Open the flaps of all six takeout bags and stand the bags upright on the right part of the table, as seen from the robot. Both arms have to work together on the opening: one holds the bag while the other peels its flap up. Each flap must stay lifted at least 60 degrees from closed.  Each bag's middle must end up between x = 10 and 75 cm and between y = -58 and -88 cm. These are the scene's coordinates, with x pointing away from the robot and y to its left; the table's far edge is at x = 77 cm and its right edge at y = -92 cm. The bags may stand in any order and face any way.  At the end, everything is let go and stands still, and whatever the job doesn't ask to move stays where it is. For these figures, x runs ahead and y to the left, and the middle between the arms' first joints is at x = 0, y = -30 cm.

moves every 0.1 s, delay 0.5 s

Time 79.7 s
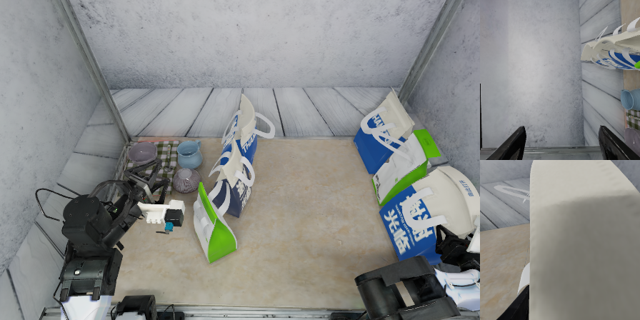C549 R639664332518524595597510479060 L450621348547503588497600499070

hold
R499499501
R498499501
R498498501500499500514
R497497501500499501511
R496494501500499501532
R494490501500498502522
R489492497500497503512
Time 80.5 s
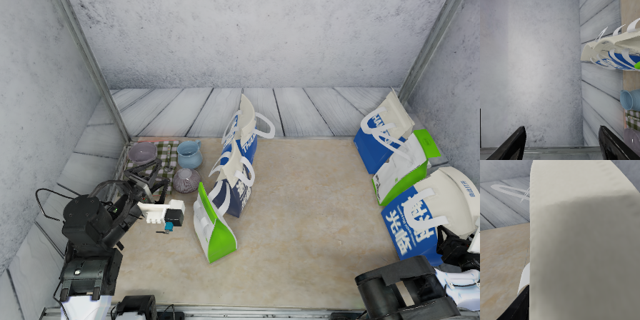C549 R639664331519524595597510478060 L450621348547503588497600498070

R484494494500495503500
R477493485501494503500
R471489479503493503500
R472484474504494503500
R472483474504494503500
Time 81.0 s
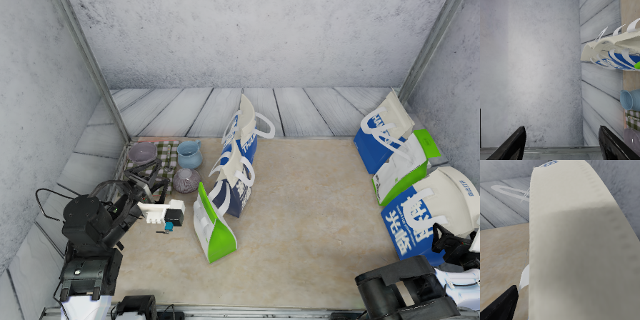C549 R640662331519525595597508478091 L450621348547503588497600498070

R473495476499497512500
R471505477494500519500
R455522482481509529500
R442537485468517536500
R432535498466517531500
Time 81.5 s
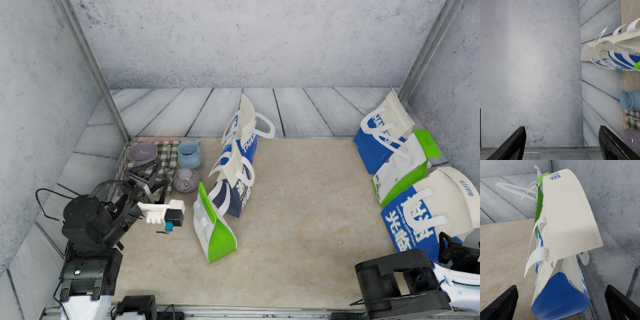C549 R638659320521528594597504477091 L450621348547503588497600498070

R429533507468516527500
R440526512477511520500
R452520514483507515500
R464515514489505510500
R469510515492503506500
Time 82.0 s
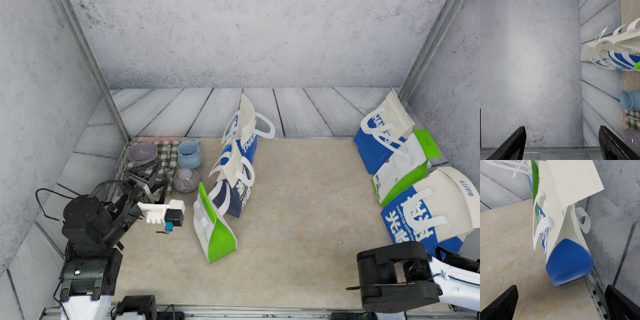C549 R626663314523555581593512466091 L450621348547503588497600498070

R471505516495502502500
R472502517498500500500
R471499519500499499500
R470497520503498498500
R464494522505496498500
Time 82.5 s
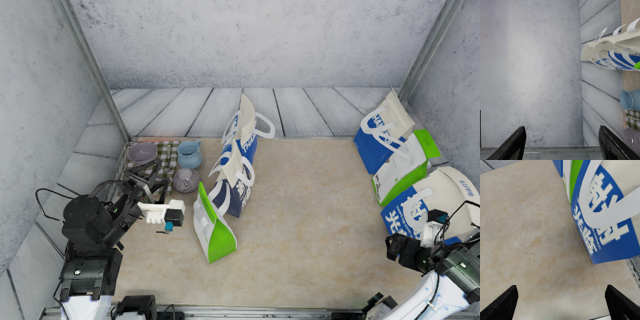C549 R602666323510573568596512473091 L450621348547503588497600498070

R461492523508495498500
R453490524510494498500
R447486524513494499500
R436483520517494502500
R430479518519495504500
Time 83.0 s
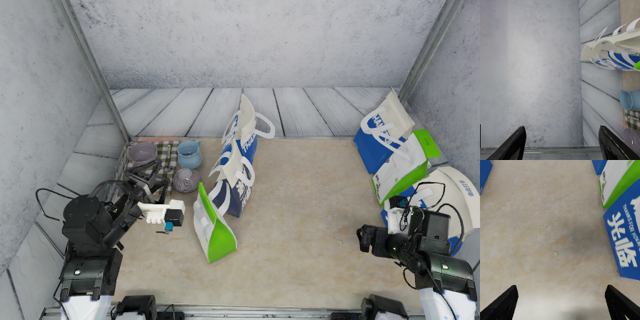C549 R584664331497573568599509495091 L450621348547503588497600498070

R426477511521496507500
R425476507522497509500
R424473501522498512500
R423471497522499514500
R423469493522500516500
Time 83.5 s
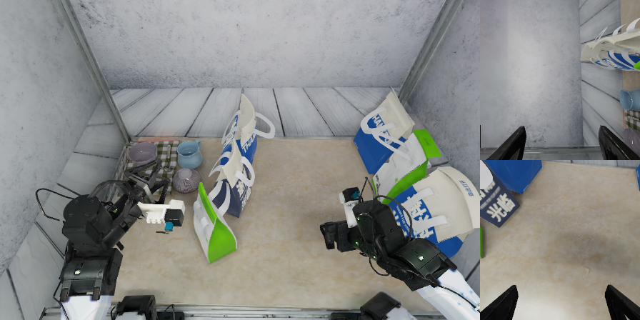C549 R556662336480566573597503524091 L450621348547503588497600498070

R422465491522501517500
R424466488520502518500
R427467485519502518500
R437472485516501516500
R446476485514501513500
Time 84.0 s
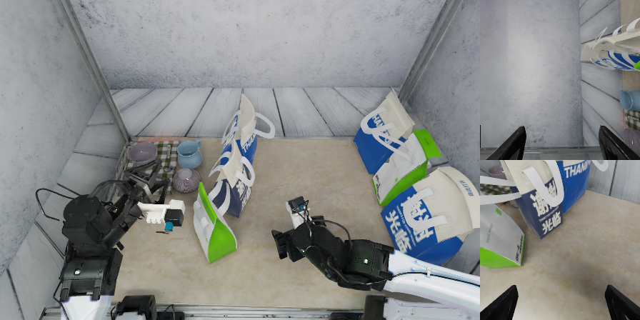C549 R523661332466550579591497541091 L450621348547503588497600498070

R461482488510501510500
R470488489507501507500
R485490494505501505500
R493491497503502505500
R499491498502502504500
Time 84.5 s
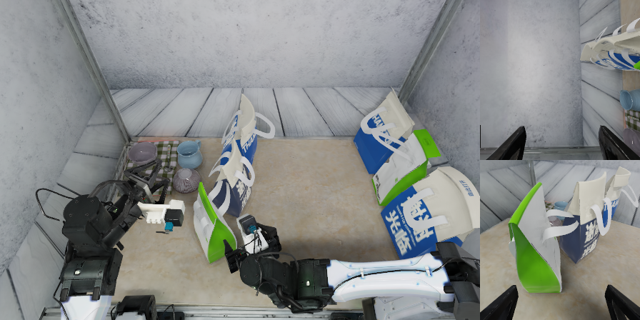C549 R493657325456530585588497546091 L450621348547503588497600498070

R499492498501502504500
R499494498501501503500
R499494498501501503500
R500496498
R500497499
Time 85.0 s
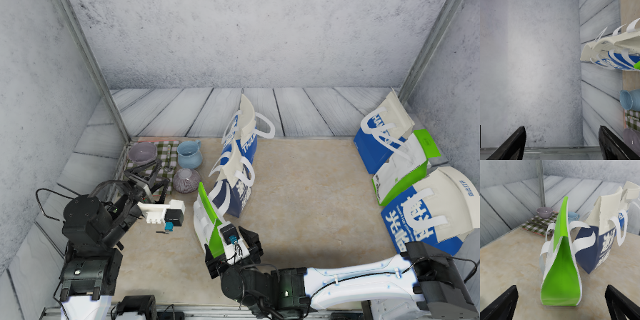C549 R486656323455524586588497547091 L450621348547503588497600498070

hold
hold
hold
hold
R495501503500498502500
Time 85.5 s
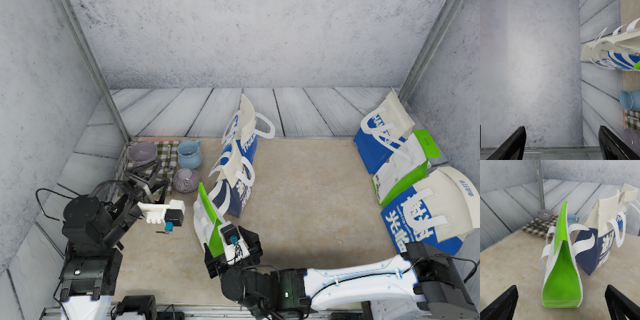C549 R486655322455522587589499546091 L450621348547503588497600498070

R490501506500497503500
R485508517500496503500
R481518526500496500500
R482522531500497498500
R483522528499497497500
R486515520499496498500
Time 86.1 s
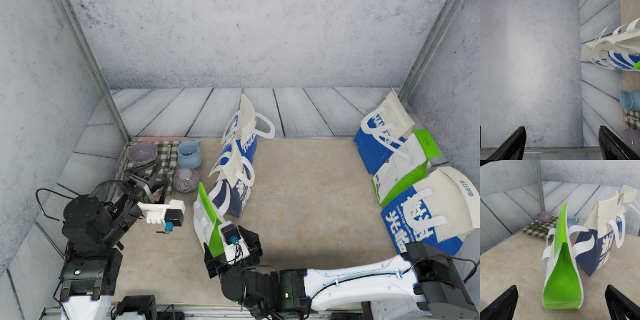C549 R485654322454520587589501546091 L450621348547503588497600498070

R488507514499496500500
R491503509499497500500
R493503506
R495504503
R497505502
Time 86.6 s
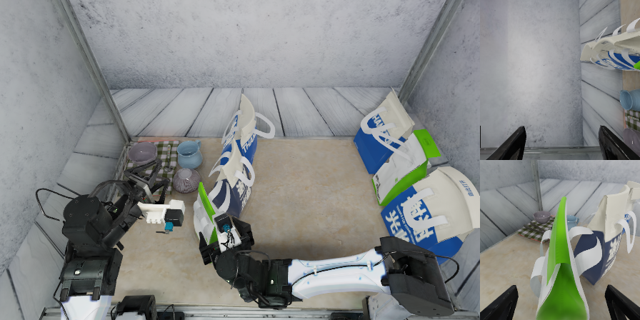C549 R481661334456521587589499545091 L450621348547503588497600498070

R497505502
R497505501
R497505501
R498505501
R499503501
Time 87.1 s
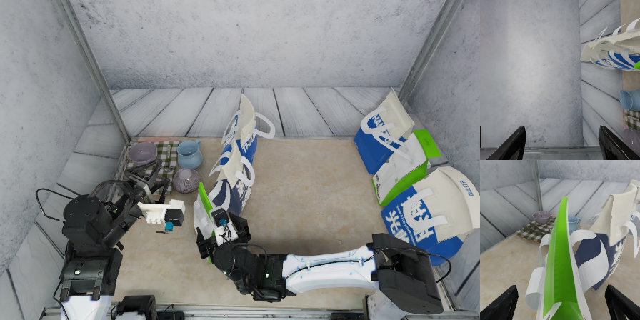C549 R479661336456521587589500545091 L450621348547503588497600498070

R499502500
hold
hold
hold
hold
R501501500500500500466
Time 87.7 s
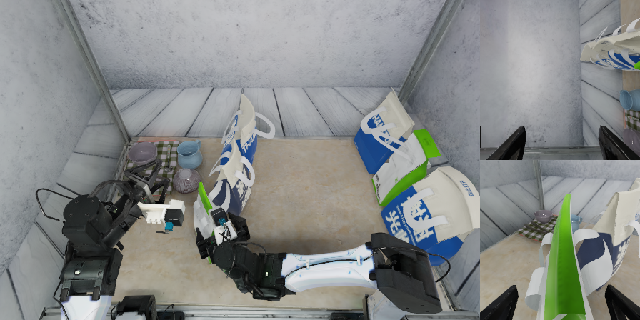C549 R478662336454522586588500547091 L450621348547503588497600498070

R501501500500500500466
R501500500500500500460
R501501500500500500460
R501501500500500500460
R501501500500500500460
R501501500500500500460
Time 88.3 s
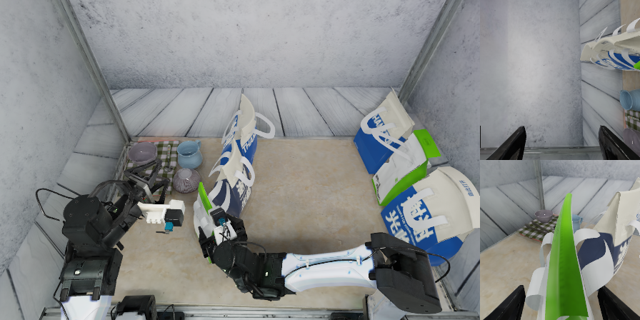C549 R478662336454522586588500547058 L450621348547503588497600498070

hold
R503499499500500497490 L502500499500501500500
R504497499499500495490 L503500498500502500500
R505483499499500494490 L507499498500507500500
R506470498499500493490 L512499497500511501500
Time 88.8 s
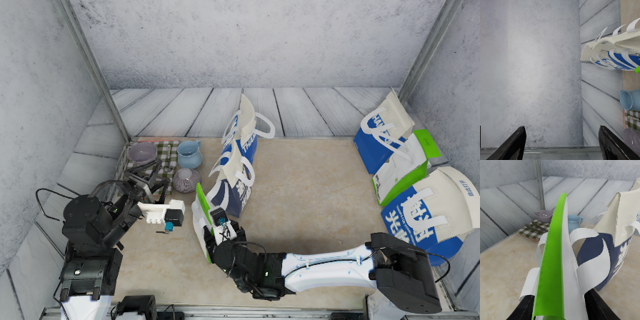C549 R478662336454522586588500547048 L450621348547503588497600498070

R515457489499498495490 L518499498500515501500
R524446479500496498490 L520499500501517502500
R537445470501493502490 L523497500502519502500
R544450462501490504490 L526496499503521502500
R548472473501489505490 L533494497504525503500
R548493487501490505490 L540493496505529503500
R548508512501492502490 L556497496506538503500
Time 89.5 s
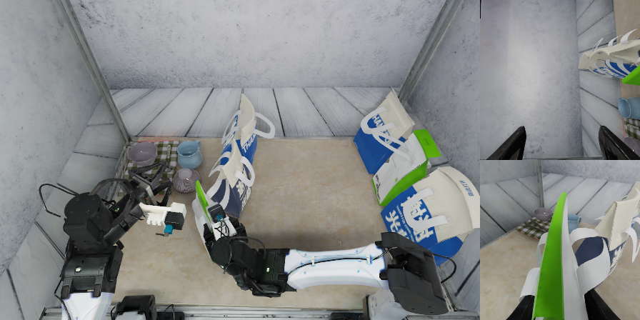C549 R481655335454526585587495548048 L455623348557505582497600496070

R549509530502494502490 L567499495508544502500
R544500540502497503490 L573505496507545501500
R535493537503497504490 L572508497507544500500
R520493524502497502490 L562506498506537499500
R512498514500498500490 L552502497506531498500
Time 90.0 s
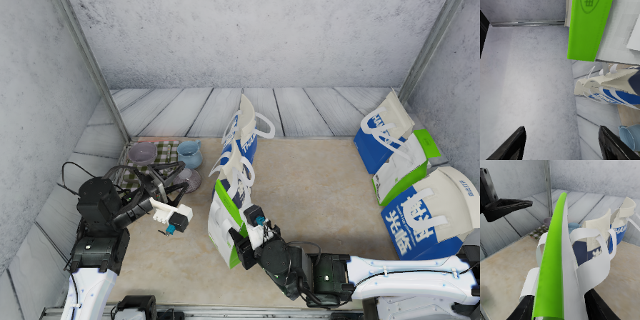C549 R500645327443521579581501558048 L467626349579508561493600495070

R505498504 L537496497506522498500
R503498500500498500490 L526495499504515498500
R503497499 L514493499504509499500
R503497498 L507492498503506499500
R503496498 L503492498503504499500
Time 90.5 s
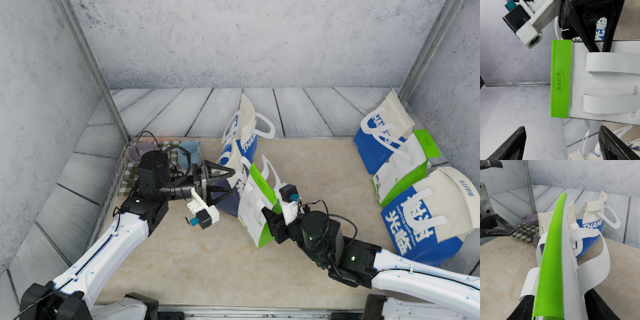C549 R518649344448522583585500553048 L496638351599512512489599494070

R503496498 L502493498501503499500
R503496498 L502494498501503499500
R503496498 L502494499501503499500
R502496499 L502495499
R502497499 L502497500
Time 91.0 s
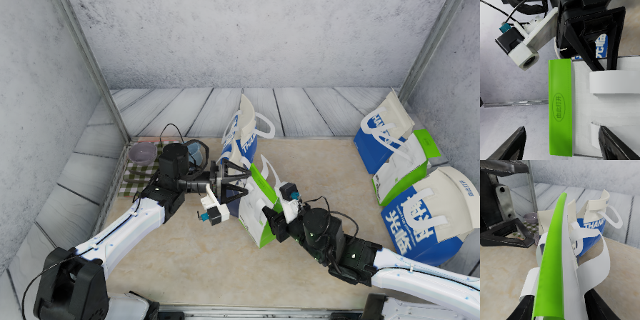C549 R517649344447523581584500555048 L502638351599511502489599498070

hold
hold
hold
hold
L505499505
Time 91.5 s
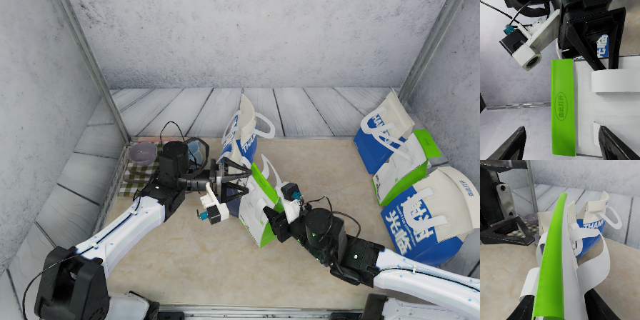C549 R518648344446522581583500555048 L502637350599510500490599500070

L510498511500502500500
L515498513
L517499513
L512496508
L508491506
L503485506
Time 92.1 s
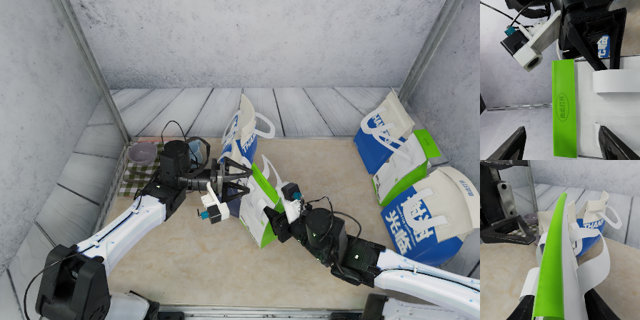C549 R518648344446522581583500555048 L504636351599510498490599500070

R498499499 L502483505498497501500
L500482504497497501500
L498478503497497501500
R499505500 L494473501498497501500
R499508500498500497490 L492468499499497500500
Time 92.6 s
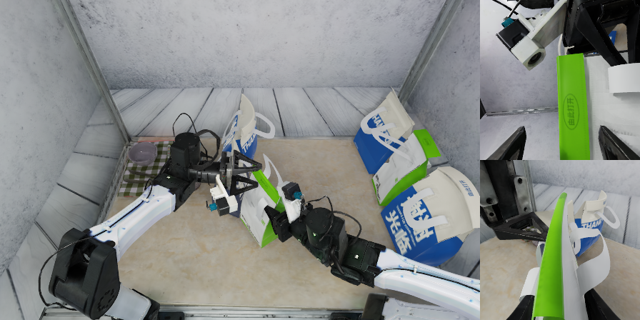C549 R519648344447522582584499554048 L509633354599509495491600503070

R499511499497499496490 L490465497
R498513498497498495490 L488462494502498499500
R498508498498498498490 L486465493
L484468491
L477473485
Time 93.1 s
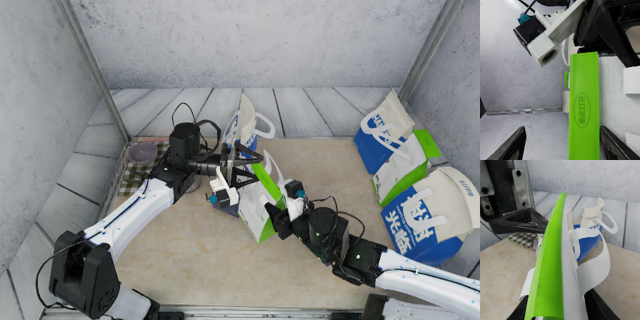C549 R519645345447517583585502553048 L509626354599511495489599498070

R501496501 L470479480
R501494502502502502490 L476490483
R500494502502501503490 L486496488
R501494502502501503490 L494502493
R501494502502501502490 L496503497
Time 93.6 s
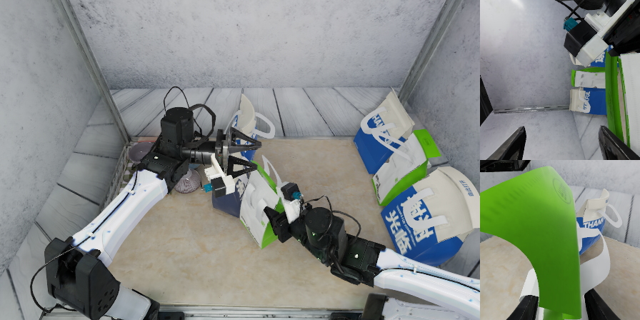C549 R518649344446524581583499556048 L506614353599510496490600500070

R501493502502501502490 L496502498
R501494502 L496501498
R501495501 L496501499
R501497501 L497500498
R501498501 L498500498
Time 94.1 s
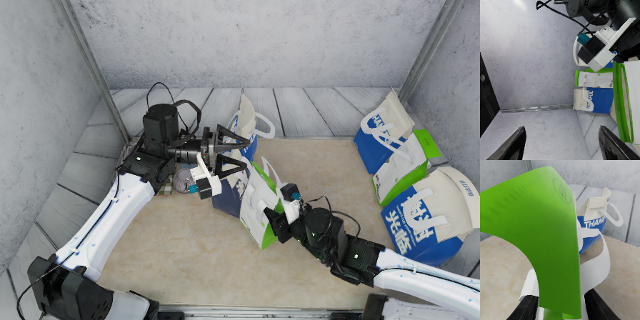C549 R518650344446524581583499556048 L500611350599510496490600501070

hold
L500502500
L500503501
L500503501
L500503502
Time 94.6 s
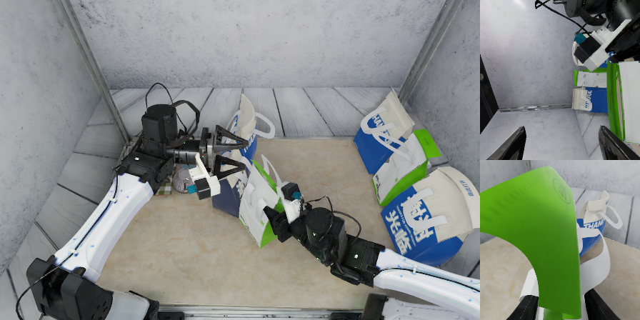C549 R518648344446522581583500555048 L500610349599510497490600500070

L500503501
L500502501
hold
hold
hold
R504499505499501500490 L498501502500497500500
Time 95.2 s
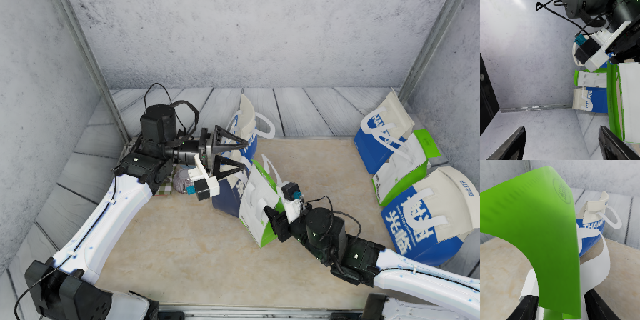C549 R518648344446522581583500555048 L499610349599510497490600500070

R509498511 L495501504500494500500
R520495526499504500490 L487501506500489501500
R527491537500506501490 L481498507501485501500
R534485547501508502490 L475497508501481501500
R535481553502508503490 L472500508500478501500
R536481558502508502490 L469502509498476501500
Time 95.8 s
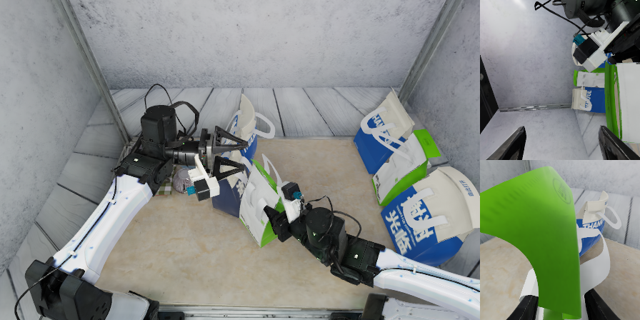C549 R519648346448522582584500554048 L499612349599510497490599499070

R536482560502508502490 L466504510497475500500
R535484560501506501490 L463504511498473500500
R535485560500505501490 L462505512498472500500
R536488559500504501490 L460504512498471499500
R536490559499503500490 L458504512498471499500
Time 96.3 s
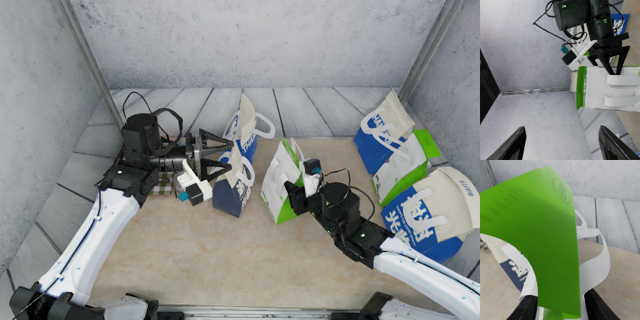C549 R538645366466521592594500535048 L489612351598511519489599499070

R537493559499502500490 L457505511498470498500
R538494560499501501490 L456504510499470498500
R540499559498501501490 L456505509499471498500
R541502559498500501490 L456504509500471498500
R542508558498499501490 L455505508500471497500
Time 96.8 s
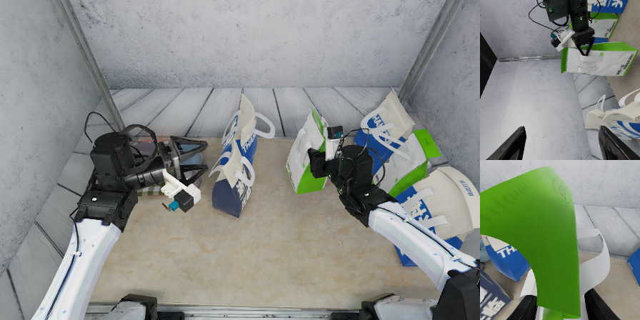C549 R558641391483523596598501518048 L473614353586512550489599496070

R543513557497499501490 L455505507500471497500
R543519557497499501490 L448504507501468497500
R543522557497499501490 L443503506502466497500
R537521552501498500490 L430505502503460497500
R532519548503498500490 L421505498505455497500
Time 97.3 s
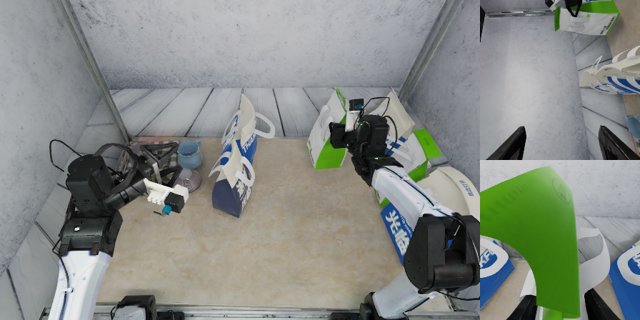C549 R579639417492522597600501508048 L457616355564510576491599494070

R518522533503498500490 L424505497505457498500
R507522523504497500490 L431502496506462498500
R499522512503497500490 L446497496506470499500
R495522508502496500490 L457495496506476499500
R495526505500496501490 L470492496506483500500
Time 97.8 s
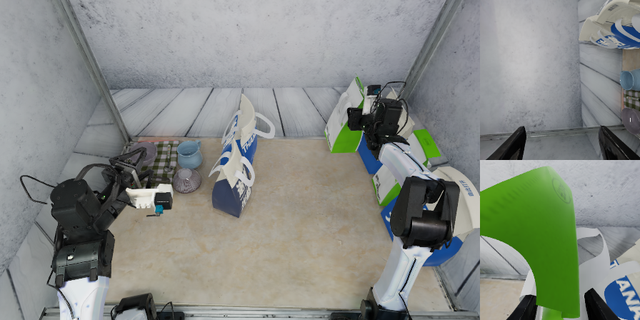C549 R600646438498522598600501502048 L434620354525508597495600493070

R495532504497496501490 L476491496506487500500
R495537502494496502490 L483490497506490500500
R494539500492497502490 L488490498505493499500
R494533500493497502490 L492489499505495499500
R495528501494497502490 L494489499505496500500
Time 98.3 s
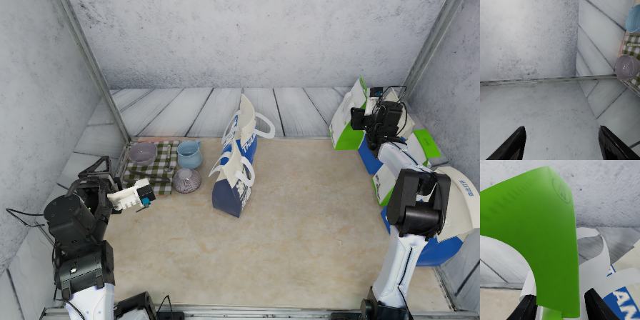C549 R604650443499518598600500501048 L414625353489508599499600492070

R496524501495497502490 L495489499505497500500
R496524501495497502490 L495489499505497500500
R495524502495497502490 L495489499505497500500
R495524502495497502490 L496489499505497500500
R496522501495497502490 L496490499504498500500
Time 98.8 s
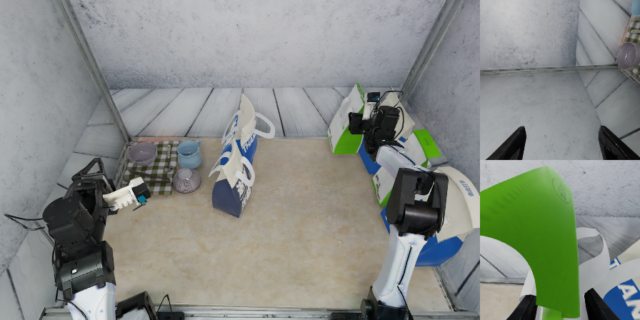C549 R603655443499520598600500501048 L411626352483507598499600492070

R497515500496498501490 L497493500503498500500
R498507499 L499496500
L500498500
hold
hold
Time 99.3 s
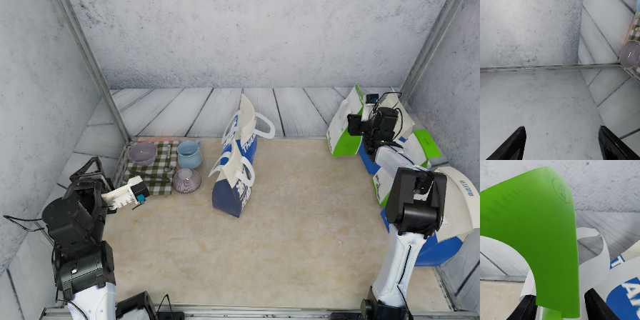C549 R603659444497523597600501503048 L410624352481505598499600495070

hold
hold
R500498500
R500498500
R500497500
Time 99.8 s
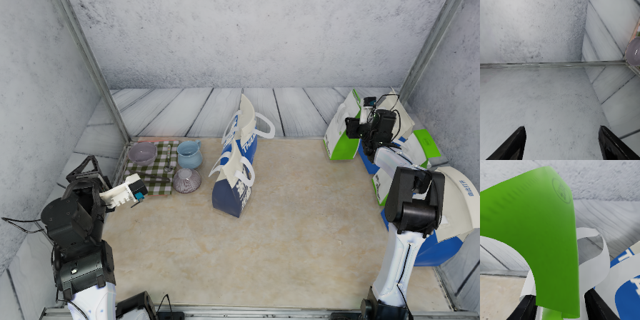C549 R602661443495526597600502504048 L409623352479503598499600497070

R501497500
R501498500
R501498500
R500497500
R500497500
R500497500
R501497500
R501498500
R500497500500501500514
R500497499500500500512
R501491500500500500533
R500486500501500500522
R500480498504500500512
R500476495506500500500
R501470484509500500500
R500464475512499500500
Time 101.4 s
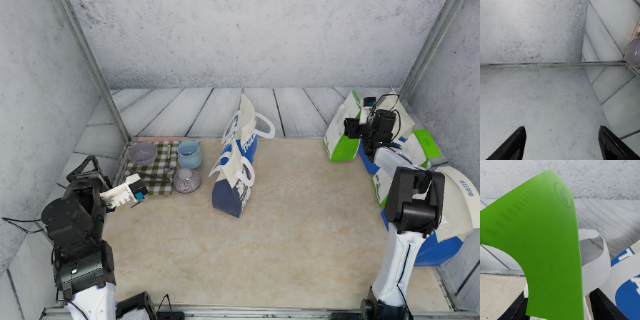C549 R602661443495526597600502504069 L409623352480503598499600497070

R502466460511501501500
R506468452509503501500
R493478448502507502500
R479486450495511503500
R460490451491513503500
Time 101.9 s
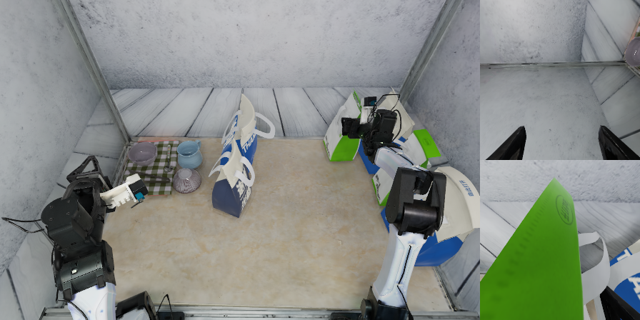C549 R602659440495524597600502504081 L409623352480503598500600497070

R446498450486513503500
R442503448484514503500
R447507447484515503500
R451509446484516502500
R453510445485516501500
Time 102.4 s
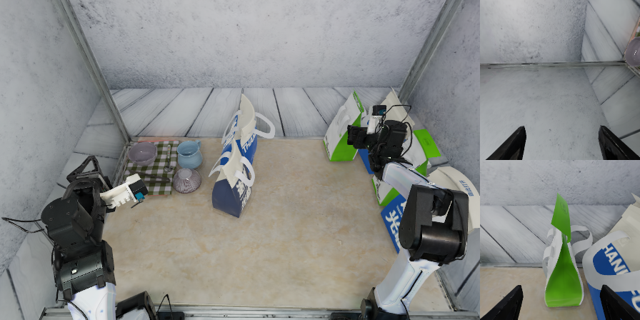C549 R596652420502523597600502497081 L409623352480503598500600497070

R454509445487515500500
R454505445490514499500
R455498447494513498500
R456492448498512498500
R457491448501511497505
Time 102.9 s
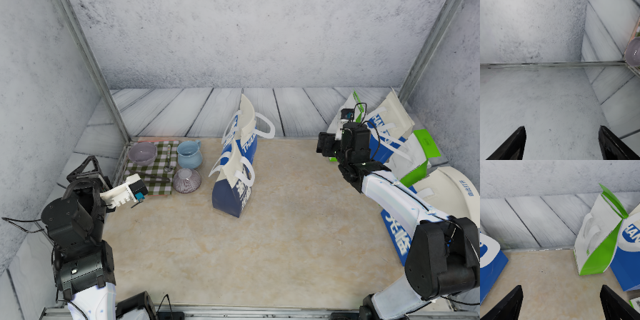C549 R566647402508537593600502491081 L409623352480503598500600497070

R457493449502510497505
R455496451504509496505
R453502455506509495500
R449508461508509494500
R446509466511509495500
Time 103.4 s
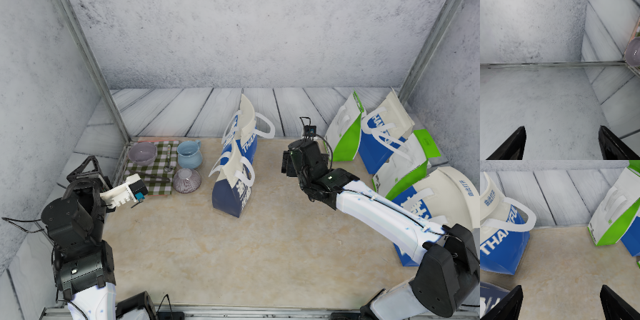C549 R538648381511544589599499488083 L409623352480503598500600497070

R442509477514510497500
R441509485515510498500
R448510495515510498505
R456510501514509498505
R471508503511507498500
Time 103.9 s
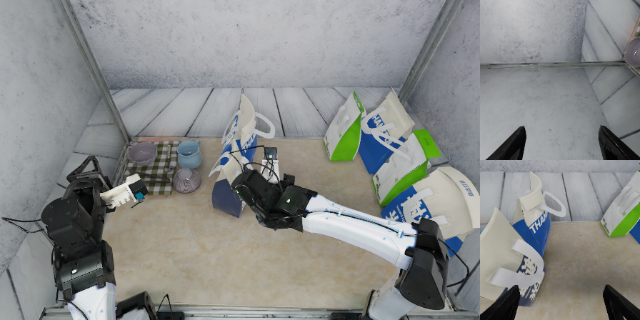C549 R509648362511539592599497489087 L409623352480503598500600497070

R479505503508506498500
R492502501506504497500
R499500500505503497500
R505502498503503495500
R504503498503503495500
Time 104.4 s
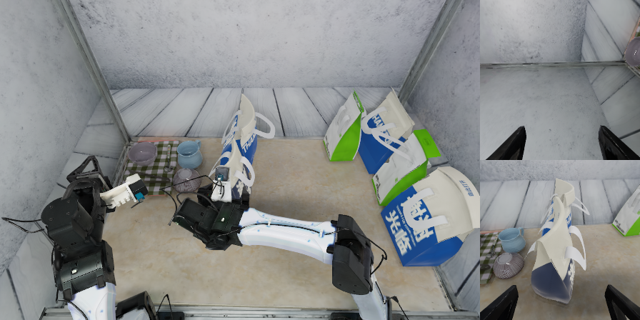C549 R483654359516527595599500484091 L409623352480503598499600497070

R504503498503503495500
R504503498503502496500
R503504498502502496500
R502504499501501497500
R501505499
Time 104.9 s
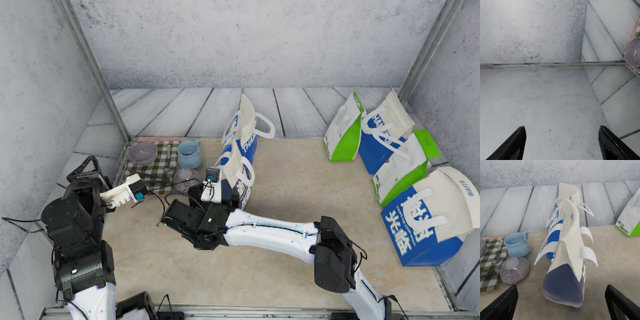C549 R480654360517525595598502482091 L409623352480503598499600497070

R500503500
hold
hold
hold
R496499505500498502500
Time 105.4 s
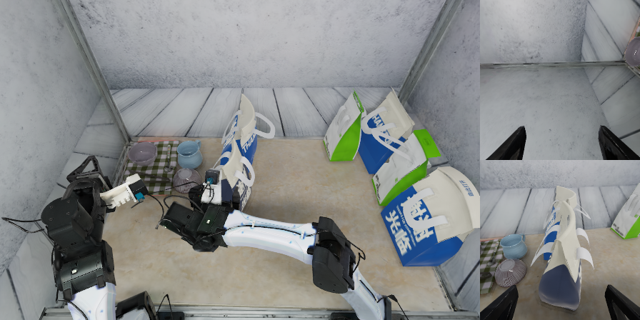C549 R481655359520521596598499480091 L409623352480503598499600497070

R491498510501497504500
R494502524501496504500
R499504535501495504500
R507507542500496503500
R510500543500497504500
R505487532501497507500
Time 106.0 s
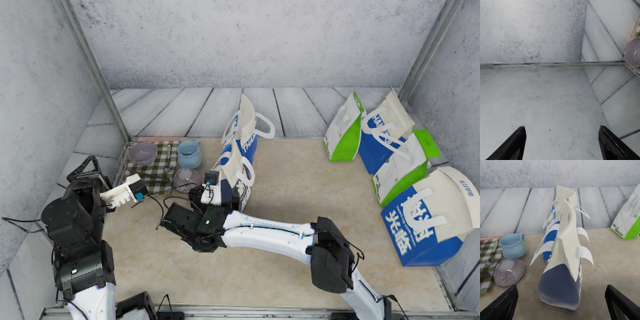C549 R480656360519521596598499481091 L409623352480503598499600497070

R501483521501497507500
R499483512500497506500
R499486507500497505500
R498487505500496505500
R497487503500496505500
